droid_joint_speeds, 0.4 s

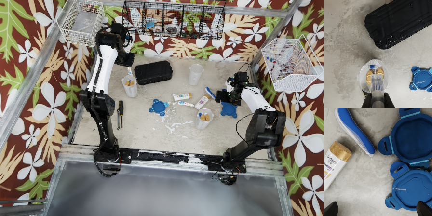R joints -3 92 65 -44 -7 1, 352 -297 90, 30 10 -95, -1 -99 -11, 93. L joints -5 111 128 -83 3 5, 427 256 265, 38 -8 -92, -20 -98 1, 14. Camera -178 43 944, 47 2 -88, 7 -100 2

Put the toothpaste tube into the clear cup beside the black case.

[-0.19, 0.19, 0.14, -0.11, 0.13, -0.02, 0.00, 0.00, 0.01, 0.01, 0.00, 0.00, 0.01, 0.89]
